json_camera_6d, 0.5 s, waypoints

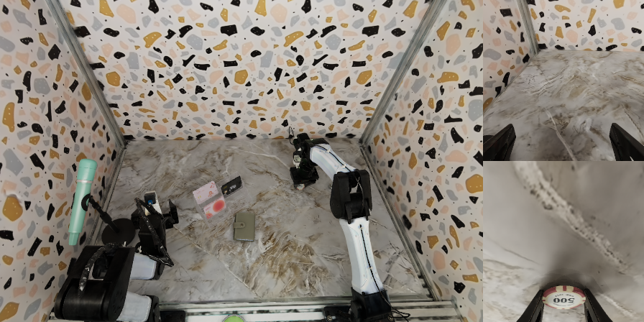R 247 101 1078, -1 63 78, 99 -8 8, 39. L -297 155 887, -28 -54 79, 96 -15 23, 92. Camera 893, 2 -65 -76
{"right": {"position": [0.247, 0.101, 1.078], "rotation": [-0.116, -0.776, 0.620, 0.993, -0.084, 0.081], "gripper": 0.039}, "left": {"position": [-0.297, 0.155, 0.887], "rotation": [0.003, -0.826, -0.564, 0.961, -0.153, 0.230], "gripper": 0.092}}

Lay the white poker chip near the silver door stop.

{"right": {"position": [0.246, 0.086, 1.084], "rotation": [-0.113, -0.816, 0.568, 0.993, -0.082, 0.080], "gripper": 0.052}, "left": {"position": [-0.297, 0.155, 0.887], "rotation": [0.003, -0.825, -0.564, 0.961, -0.153, 0.230], "gripper": 0.092}}
